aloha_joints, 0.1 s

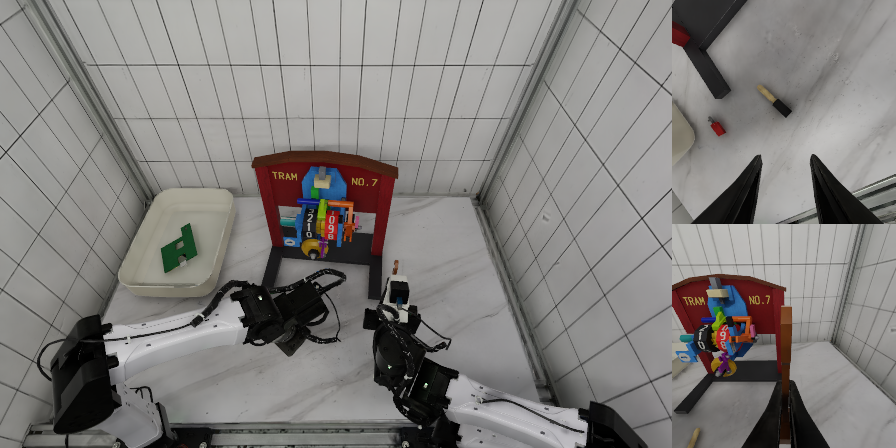R joints 60 49 22 26 67 2, 250 -178 247, 99 -11 -1, -11 -99 -2, 6. L joints -60 92 71 -56 -18 -16, 214 43 114, 37 -3 -93, -62 -75 -23, 50. Camera -120 -62 880, 64 0 -76, 0 -100 0
[-1.051, 1.611, 1.242, -0.974, -0.322, -0.286, 0.54, 1.055, 0.856, 0.376, 0.459, 1.167, 0.041, 0.06]

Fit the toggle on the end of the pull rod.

[-1.108, 1.651, 1.202, -0.906, -0.531, -0.573, 0.55, 1.058, 0.854, 0.376, 0.453, 1.170, 0.041, 0.00]
